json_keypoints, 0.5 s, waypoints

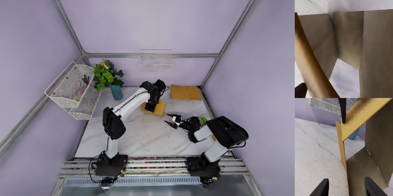R 272 -71 130, 40 92 -5, 85 -35 38, 46. L 337 37 204, 27 -10 -96, 89 -35 29, 88. Camera -81 70 798, 63 2 -78, 4 -100 1
{"right": {"points": [224.2, -180.8, 135.7, 243.8, -59.3, 117.3, 300.3, -82.6, 142.4]}, "left": {"points": [305.2, 49.6, 318.8, 385.5, 18.1, 219.5, 289.2, 55.8, 188.4]}}

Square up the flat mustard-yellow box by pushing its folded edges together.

{"right": {"points": [253.9, -134.3, 129.5, 267.1, -12.5, 112.8, 318.6, -29.2, 138.2]}, "left": {"points": [305.1, 49.5, 319.1, 385.4, 17.9, 219.7, 289.3, 56.0, 188.6]}}
